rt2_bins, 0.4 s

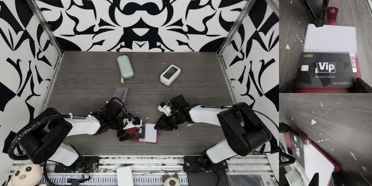R 179 -87 21, -12 69 -71, 9 -71 -70, 18. L 166 34 26, -1 -74 -67, -100 1 1, 84. Camera -93 18 839, 51 -1 -86, 0 -100 1

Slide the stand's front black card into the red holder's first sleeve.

0 128 128 128 128 128 128 205 128 128 128 128 128 128 30
